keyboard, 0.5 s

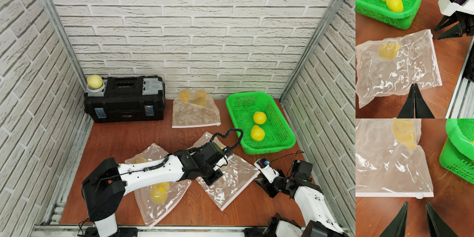R 357 831 343, -36 76 53, 77 -8 63, 35. L 151 754 343, 52 80 30, 50 -1 -86, 0. Camera 887, 0 77 63, 100 0 0

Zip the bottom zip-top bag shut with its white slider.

R> a6 f10 w8 x1
